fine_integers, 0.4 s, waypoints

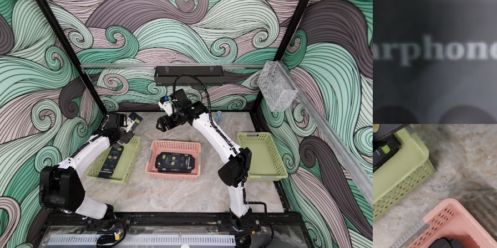R 374 45 292, 31 63 -71, 69 -66 -29, 83. L 414 287 178, 66 16 -73, -37 -78 -50, 70. Camera -133 -66 883, 65 1 -76, 0 -100 -1
37414,4532,29215,-23547,-8506,-7313,8281,41450,28748,17809,-25100,7685,-8892,7024

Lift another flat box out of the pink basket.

32693,1397,19624,-23127,-16663,-4524,8386,33154,30525,14018,-31554,4207,-4311,6556
